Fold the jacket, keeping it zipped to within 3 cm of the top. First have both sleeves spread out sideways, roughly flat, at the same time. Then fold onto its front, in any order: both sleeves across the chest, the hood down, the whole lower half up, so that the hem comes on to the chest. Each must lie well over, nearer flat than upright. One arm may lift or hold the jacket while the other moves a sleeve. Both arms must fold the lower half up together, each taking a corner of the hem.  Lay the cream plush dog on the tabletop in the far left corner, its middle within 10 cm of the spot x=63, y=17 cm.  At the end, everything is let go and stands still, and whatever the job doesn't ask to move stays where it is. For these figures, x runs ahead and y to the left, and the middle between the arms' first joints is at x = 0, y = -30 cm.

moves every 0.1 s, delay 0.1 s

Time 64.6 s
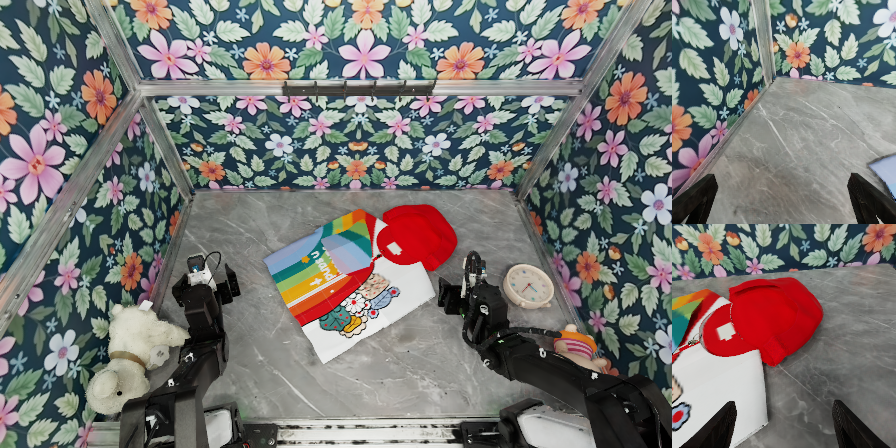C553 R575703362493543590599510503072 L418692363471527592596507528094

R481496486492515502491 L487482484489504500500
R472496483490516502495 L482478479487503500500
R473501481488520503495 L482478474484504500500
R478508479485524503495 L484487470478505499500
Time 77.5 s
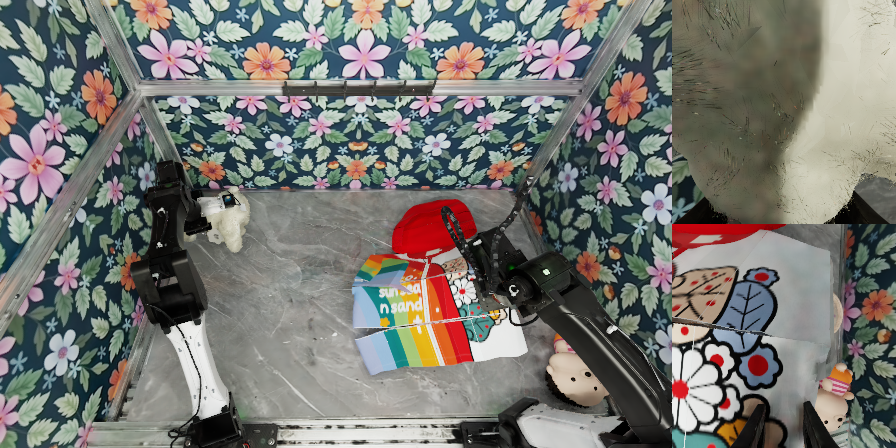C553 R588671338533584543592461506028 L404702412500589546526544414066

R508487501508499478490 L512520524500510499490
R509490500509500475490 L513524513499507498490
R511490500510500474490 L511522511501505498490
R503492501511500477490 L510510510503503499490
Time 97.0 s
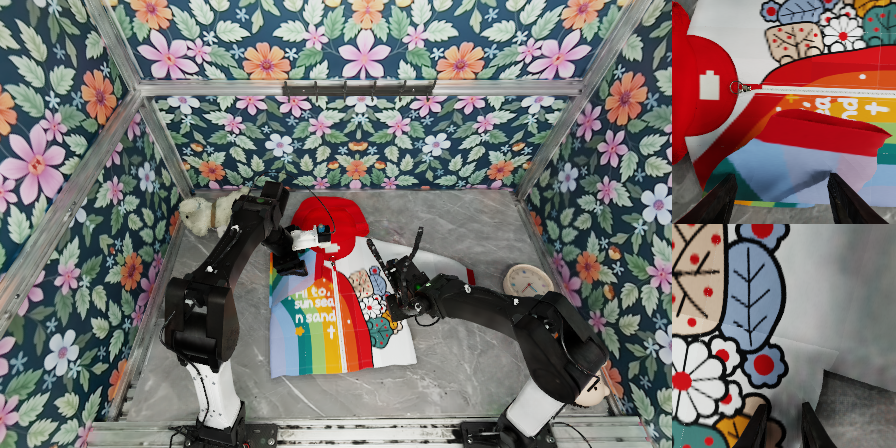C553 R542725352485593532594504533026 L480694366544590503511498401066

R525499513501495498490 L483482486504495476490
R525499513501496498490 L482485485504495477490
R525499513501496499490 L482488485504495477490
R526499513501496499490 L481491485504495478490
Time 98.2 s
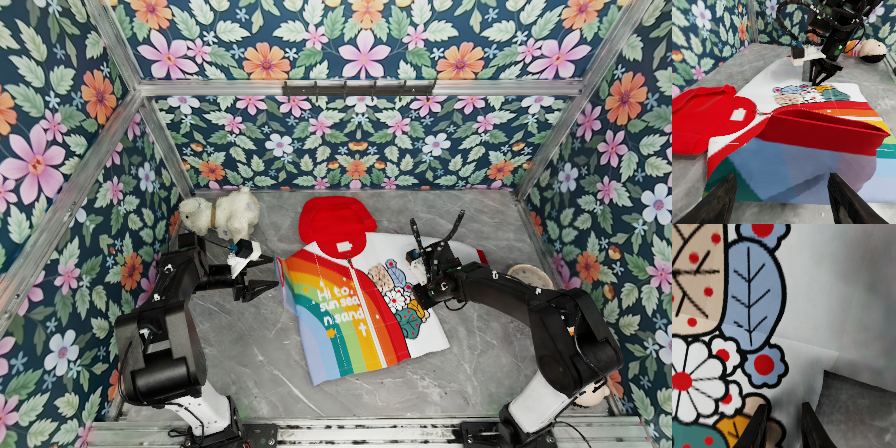C553 R558725360482594530588502548026 L465686356592529525526500403066

R505499508 L490510494502500499490
R506499509500500502490 L490510493502500498490
R506499509 L490510492502499499490
R505499509500499502490 L489510492503499499490
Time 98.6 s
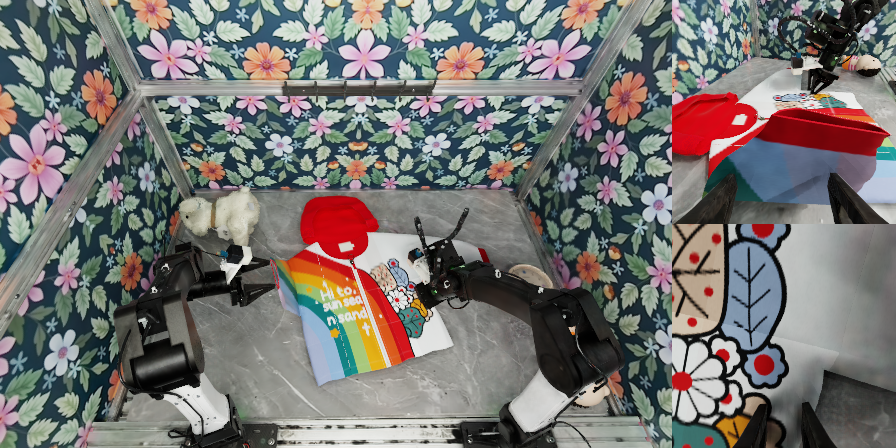C553 R560725361482594530587501549026 L463687355594520526527500404066

R505499509 L489510492503500499490
R503500509 L490509494
R501500508500501503490 L492507496503501504490
R500501506499501503490 L494505497502501507490
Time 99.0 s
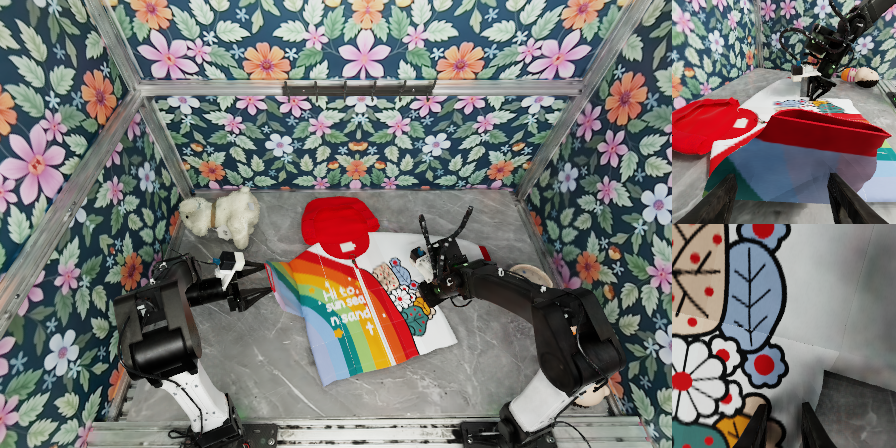C553 R562725362482594530586500551026 L461688353595512528529498404066

R499501506499501503490 L495505498502502508490
R499500506499501503490 L495505498502502508490
R499500506499501503490 L495505498501502507490
R499500505500501503490 L496504499501501507490
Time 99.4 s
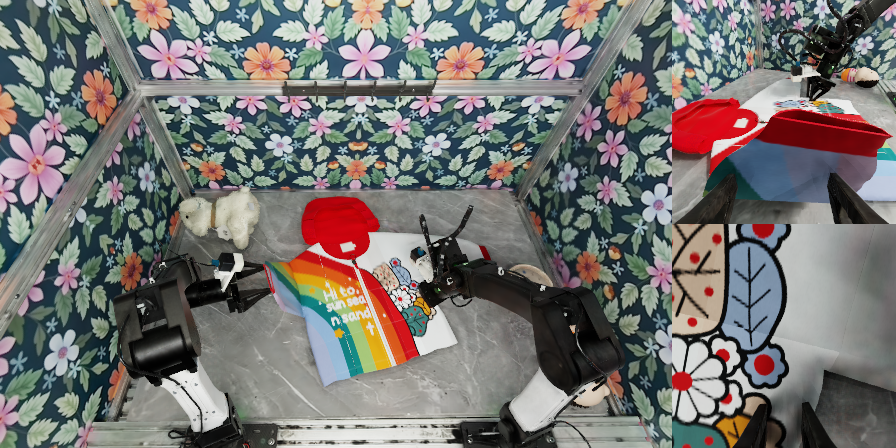C553 R562725362482594529586501551026 L461688353595512529529499404066

R499499505501501503490 L497504499501501506490
R499499505 L498504499501501505490
R499499504 L498503499502501505490
R499499504 L499503499502502505490
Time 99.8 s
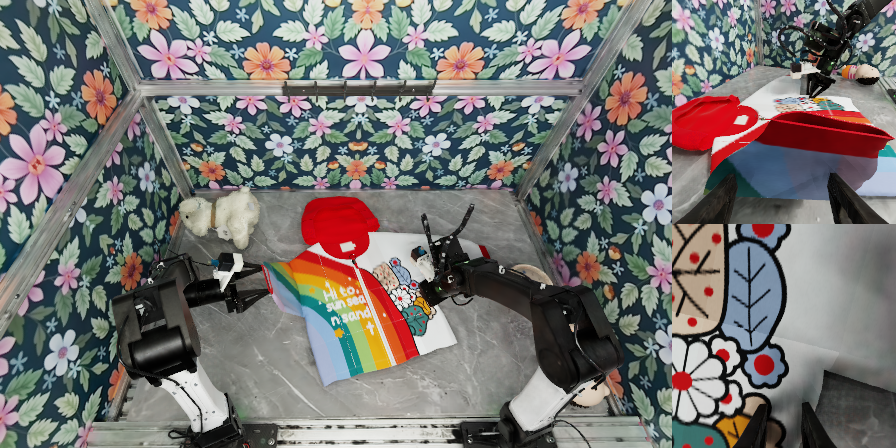C553 R562725362480594528586503551026 L460688353595514529529499404066

R499499504 L499503499502502505490
R499499504 L499503499502502505490
R499499503 L499503499502501504490
R500499503 L500503499502501503490
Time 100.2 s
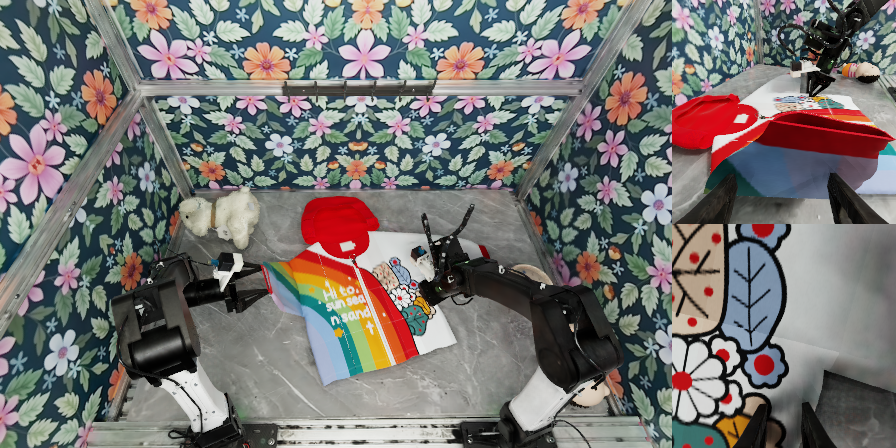C553 R562725362480594528586503551026 L460688353595515528529499404066

R500499503 L500503499501501503490
R500499503 L500503499501501503490
R500499502 L500502499502501503490
R500499502 L500503499501501503490
R500499502 L500503499501501503490
L500503499501501503490
L501503499501501503490
L501502499501501503490
L501503499501501503490
L501503499
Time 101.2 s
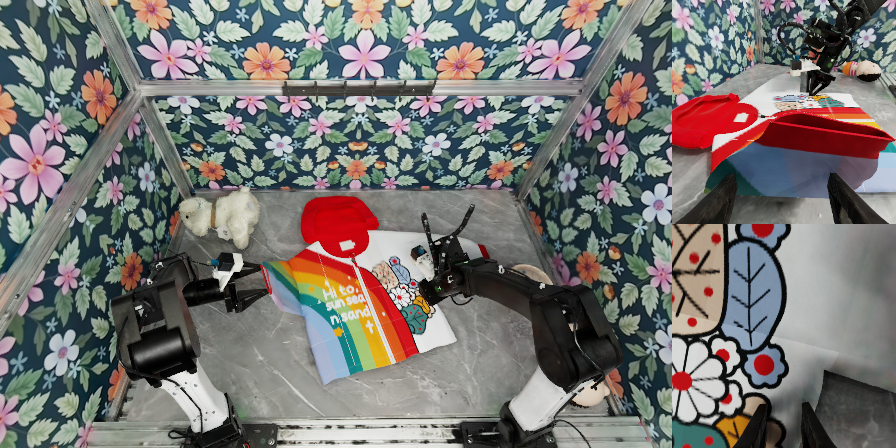C553 R562725363479593529586503551026 L460688353595515528529501404066

L501503499
L501503499
L501503498
L493505496498498508527
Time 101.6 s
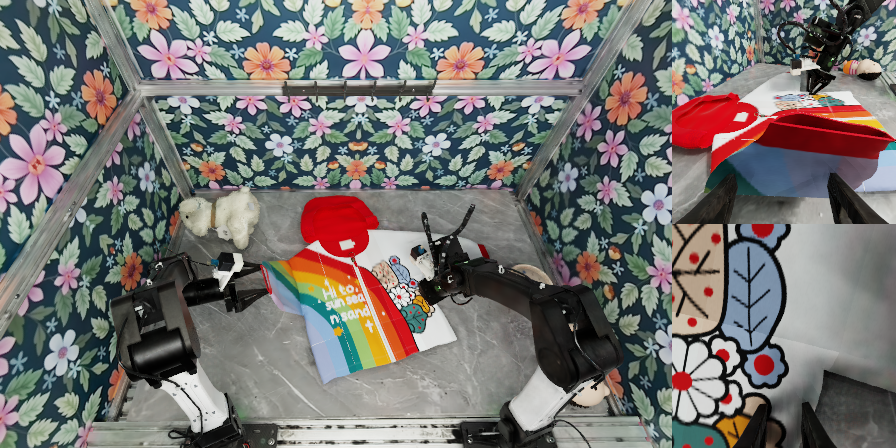C553 R562725363479593529586503551026 L460688353595516528529501404066

L484507493495495514527
L477508491492493520524
R496501495499496499490 L479497492490490515500
R492502491497493499490 L484491493489490512500
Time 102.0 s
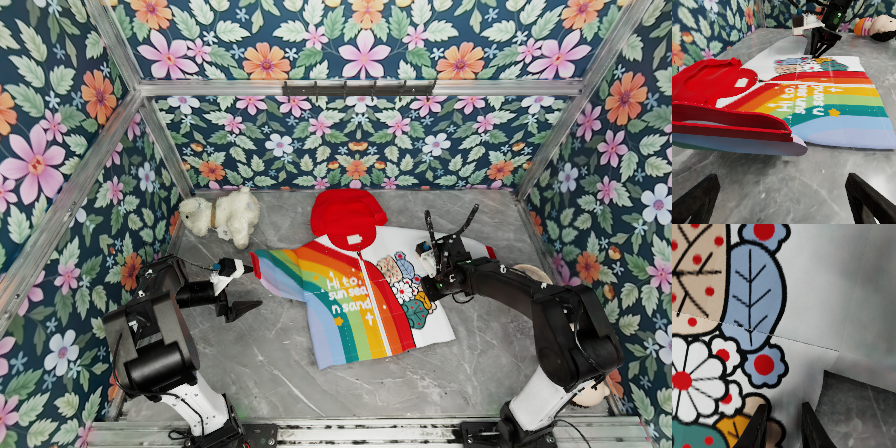C553 R564724366482593533590502543026 L452694351587539530530506405091

R493502490497492499490 L487489492488489510500
R494502491497493499490 L489487492487489509500
R495502491497494500490 L490485492488490508500
R495502493498495500490 L491482493488490508500
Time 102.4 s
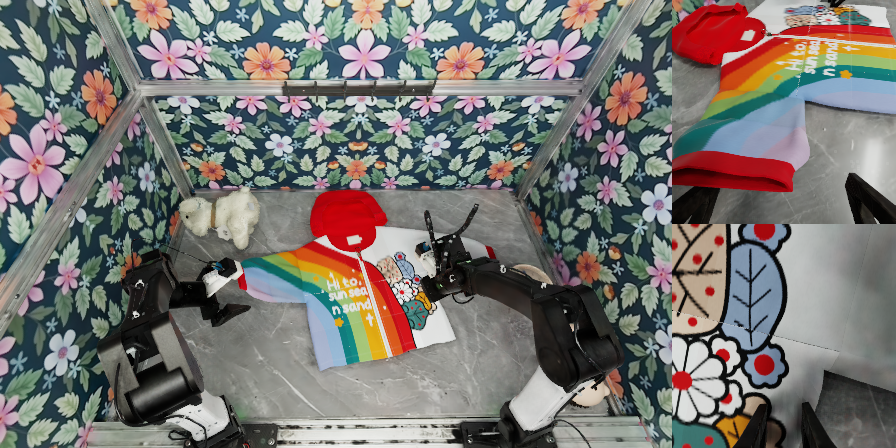C553 R564725365482593532589501545026 L444696348572562532538504407091

R496501495498496501490 L492481491488490508500
R497500497 L494478486487489508500
R499500498 L496476483488488507500
L498471476488485505500
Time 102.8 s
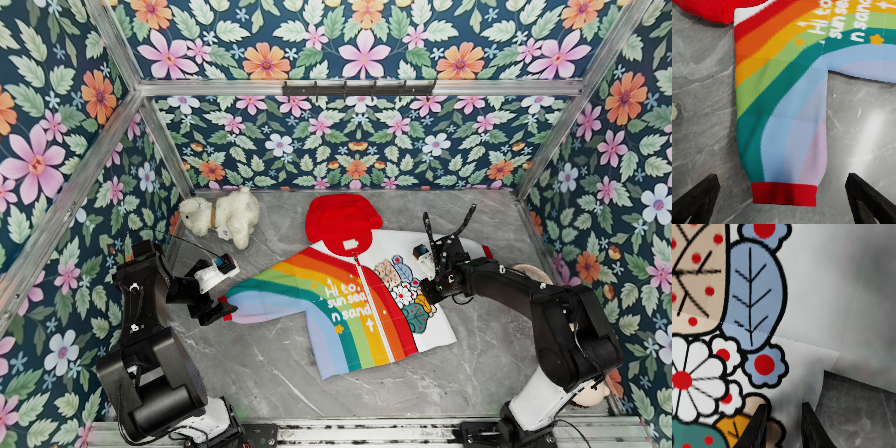C553 R563725364481594530587502548026 L437696347556577531544504410091

L500467471489482503500
L502461466490479501500
L503457462491478499500
L509466472494483494500
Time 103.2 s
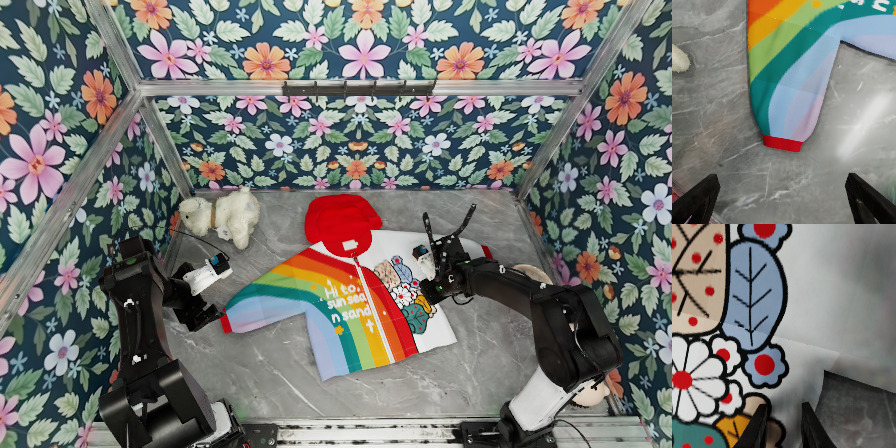C553 R563725363481594529587503549026 L429688338533590530559505419091

L515479483496490490500
L521490492497495487500
L522492497499497487500
L521491500501498487500
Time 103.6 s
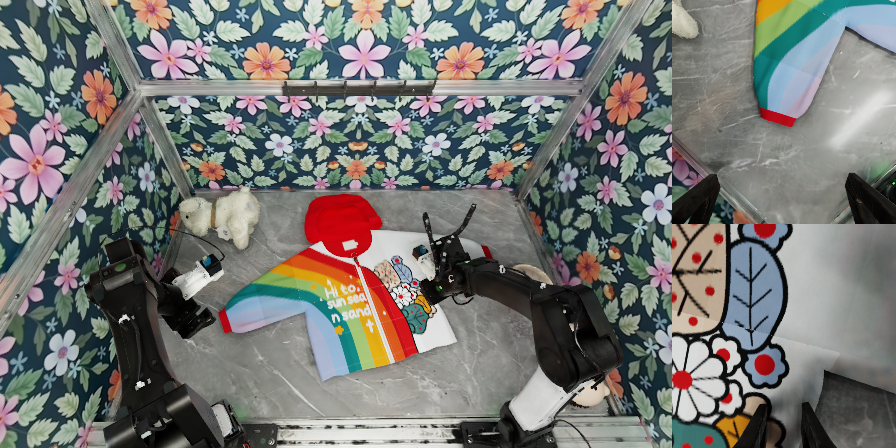C553 R563725363481594529587503549026 L427683332525593528567504426091

L522490502502499487500
L521490503503500487500
L518490505505500489500
L515492506505501490500
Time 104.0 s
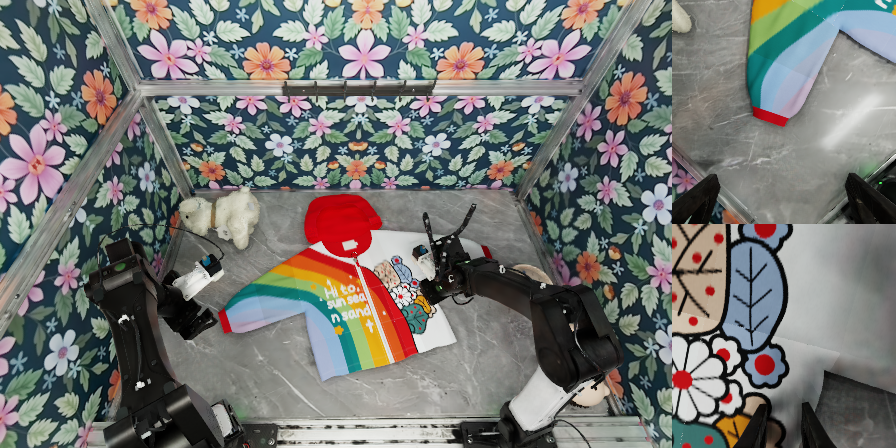C553 R563725363480594529587503549026 L428683331527593526569500427091

L512493506505501493500
L509495505504501495500
L506496504503501497500
L503497502502501498500
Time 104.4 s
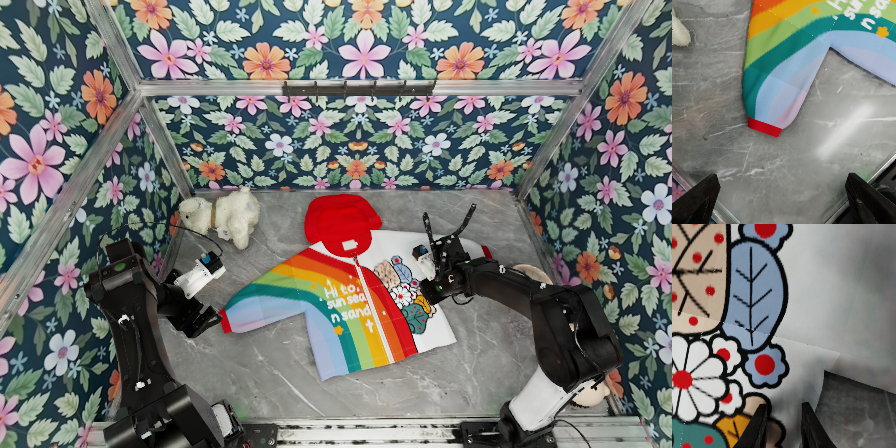C553 R563725363480594529587503549026 L431681332534590529569497428091

L501498501
hold
hold
hold
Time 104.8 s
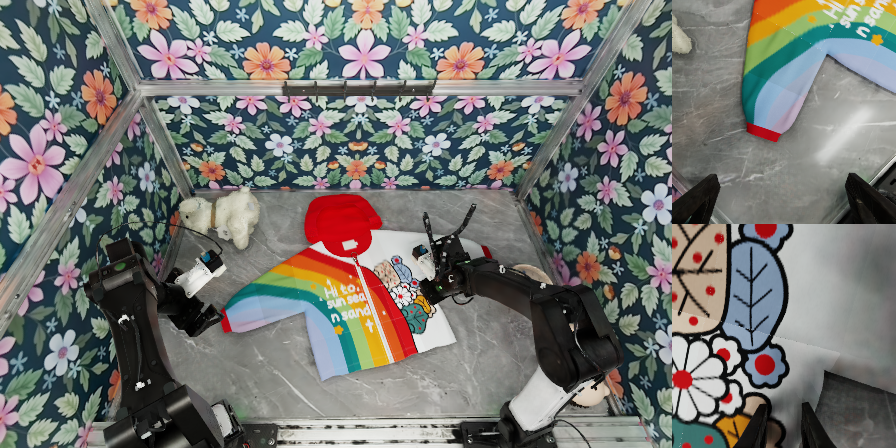C553 R563725363480594529587503549026 L432681333536588530569497427091

hold
R493500494501503499490 L499505502500494497500
R485500487500506499490 L499508505499487493500
R479500481500512499490 L499512508499481489493
R477500476501516500490 L499515510498477486493
R479500474501520500490 L497516512499475486491
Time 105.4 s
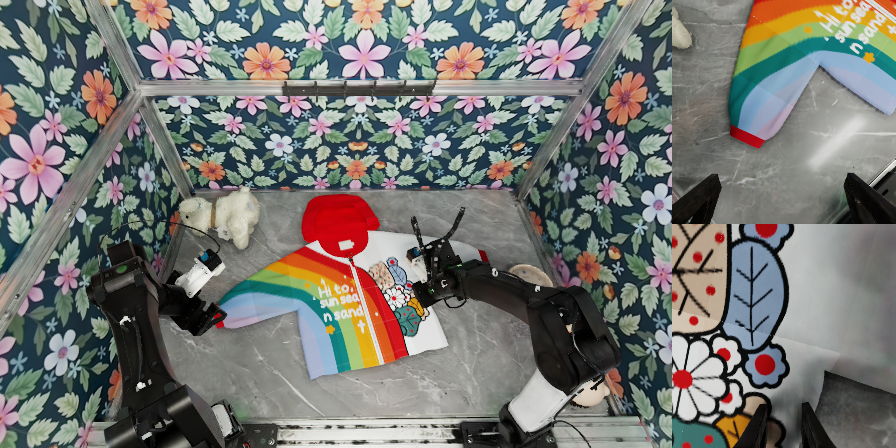C553 R557725360482594530589503545025 L433682333538587532575491434088

R481500476501523499490 L497515513499474486495
R491500485501519499490 L497514513500474486494
R501500492501514499490 L496513514500473485500
R509500497501509498490 L496513514500473485493
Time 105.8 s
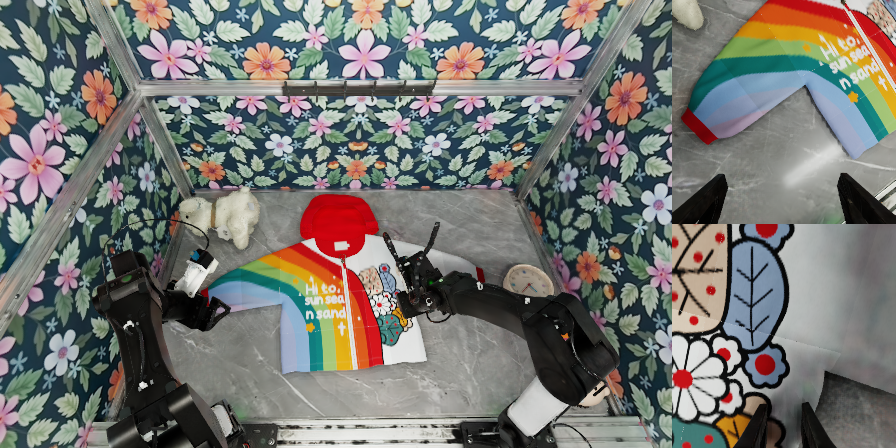C553 R548725354485594532595504532025 L434687336541582539586479454079

R510500498501506497490 L495513515500473485495
R510500497501504497490 L495512515500473486493
R509500497501502497490 L495512515501473486495
R508500497 L494512516501473486493
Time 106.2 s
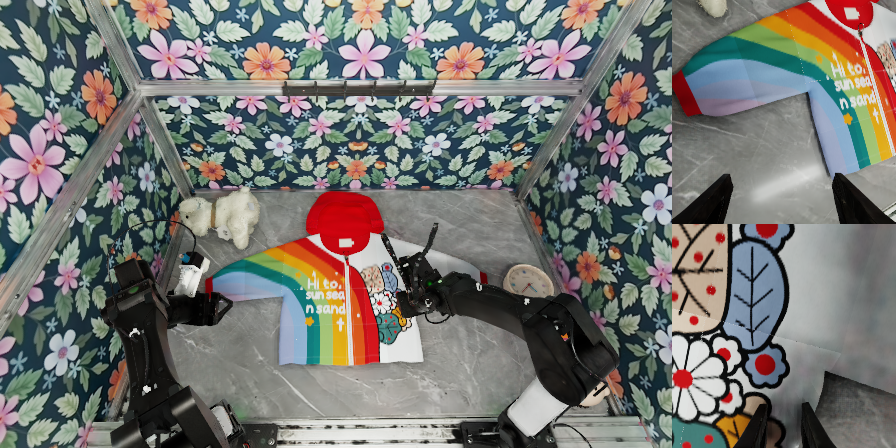C553 R549725353487593533596504527025 L434691338542577548591465477071

R505500498 L494512516501473486500
R503501499 L493512517501474486494
R501501499 L494512516501474486500
L493512516501474486494
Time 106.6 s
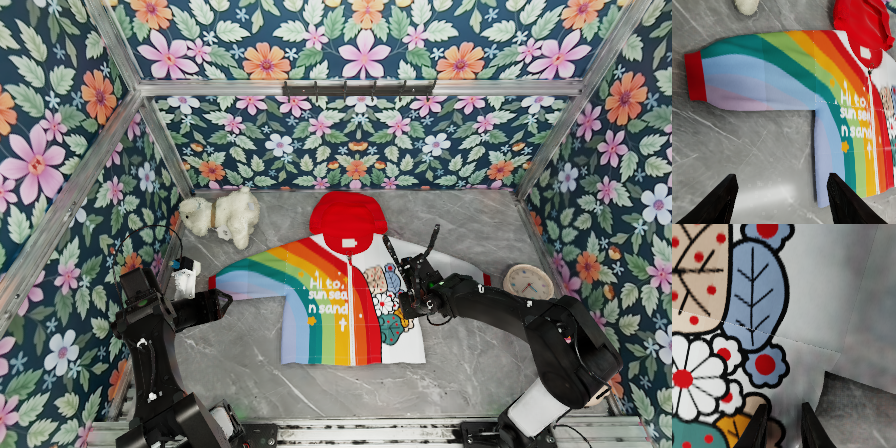C553 R550725353489593534597502526025 L433694341539572557588453500064

L494511517501474486495
L494511517501474487493
L493511517501473487495
L491511517501472488493
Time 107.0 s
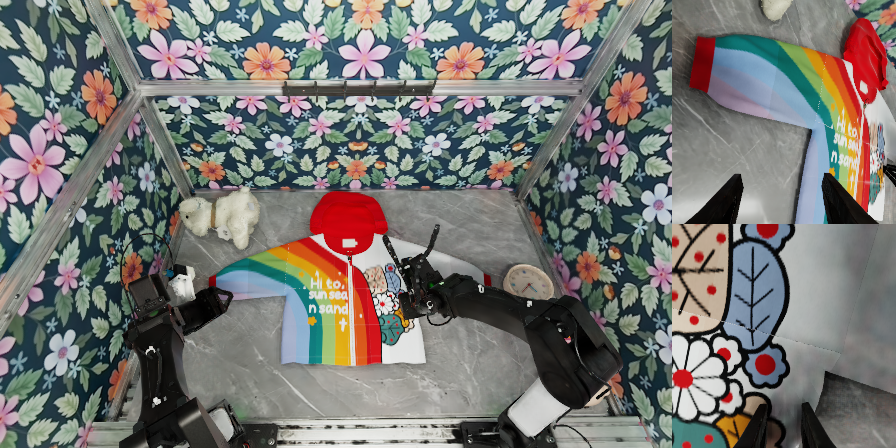C553 R550725353489593534597502526025 L434698344535568564577440521057

L489511517501472489495
L489512517501472489494
L488512517501471489500
L488513516501471489494
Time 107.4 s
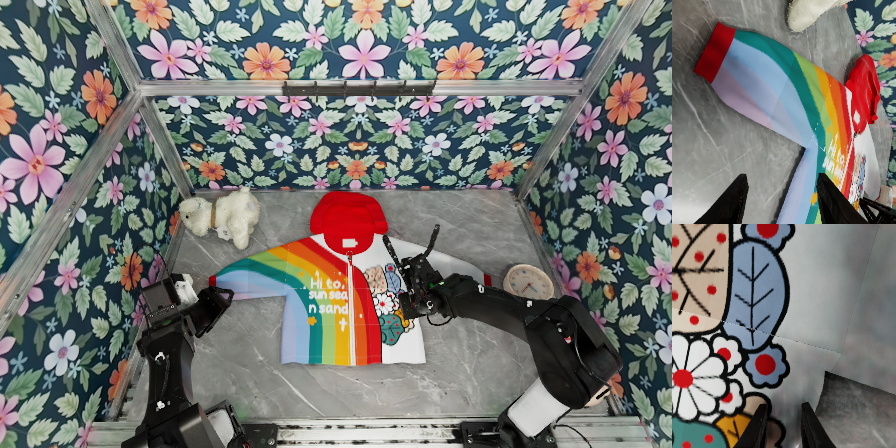C553 R550725353489593534597502526025 L434703347529565570561431539049

L487512517501470489500
L487514517502470490495
L488516517502470490500
L489520516501471490500
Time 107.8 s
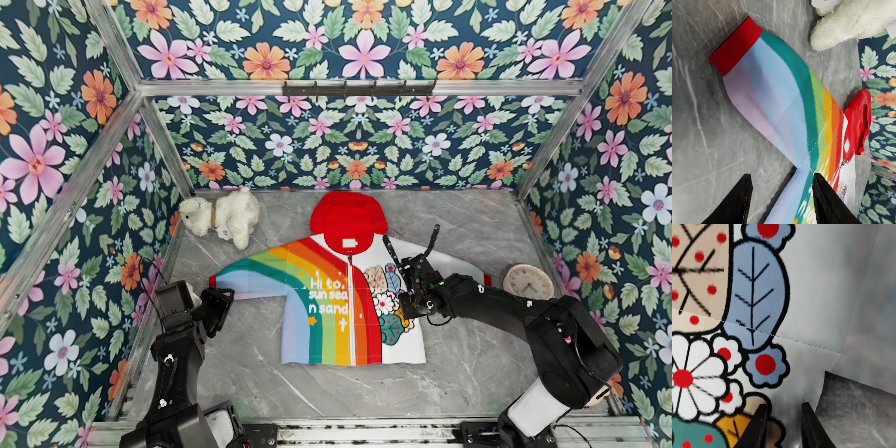C553 R550725353489593534597502526025 L434706350521564574543426552044

L489520515501472490500
L488516514502476493500
L488512512503479495500
L489509510504482497500
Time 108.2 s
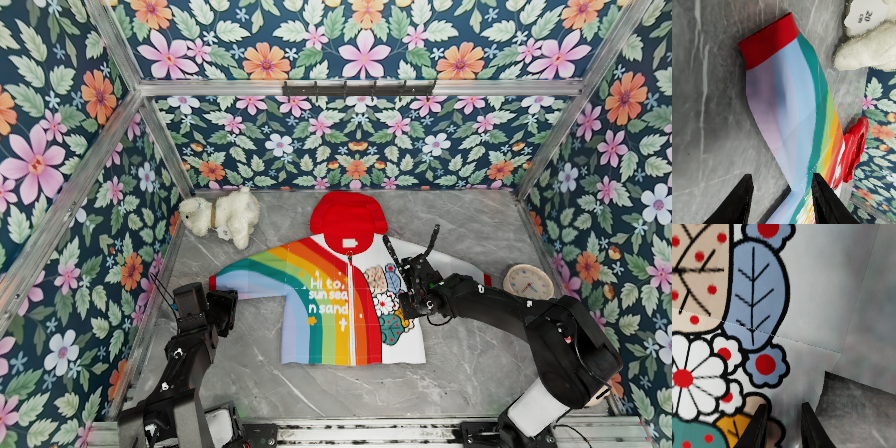C553 R550725353489593534597502526025 L434713353513565575522424562043

L490509508504485498500
L491509507503486498500
L491509506503487499500
L493509506502488499500
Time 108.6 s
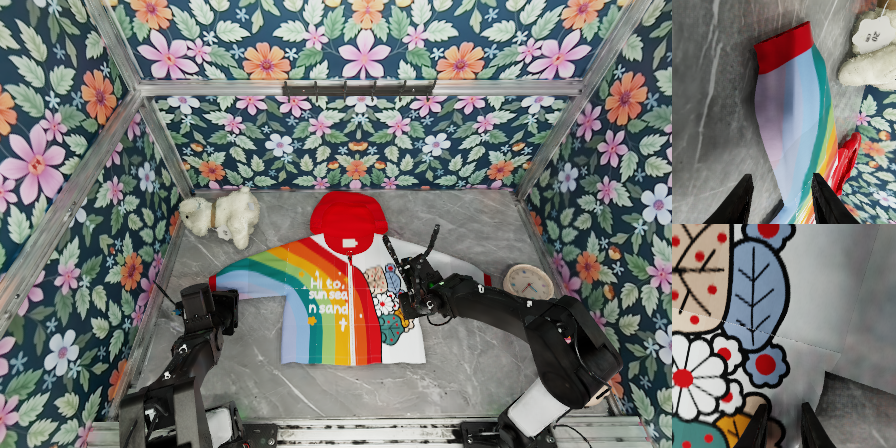C553 R550725353489593534596502526025 L434716355508564576510423563043

L493509505502489499500
L492507504502491500500
L492504502502493502500
L492503501502494503500
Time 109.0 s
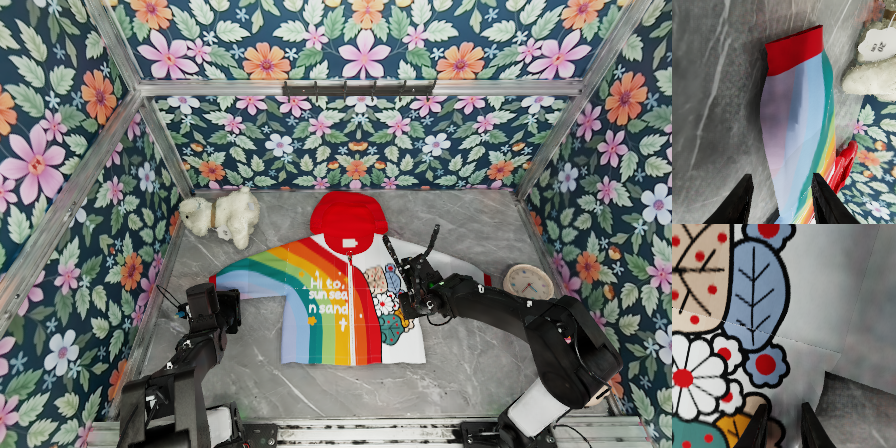C553 R550725353489593534596502526025 L434718356505564577503423564043

L493503500502495503500
L493503500502496503500
L493504499502496502500
L495503500501497502500
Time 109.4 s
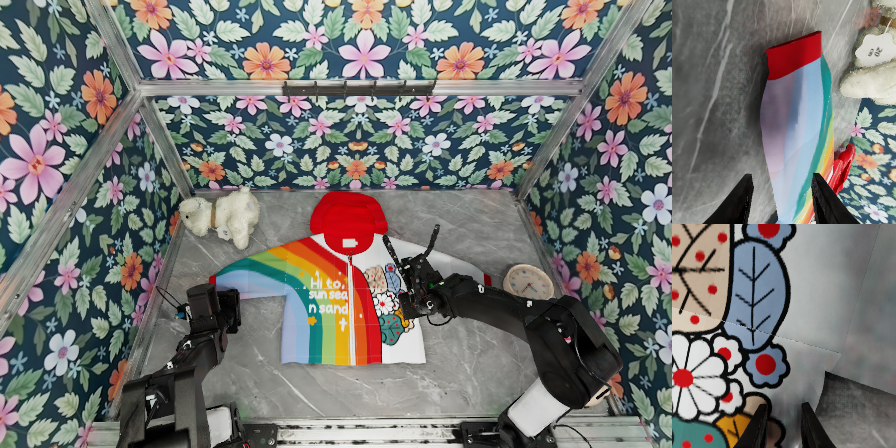C553 R550725353489593534596502526025 L433718357503563577502423563043

L496501501501497502500
L497499501
hold
hold
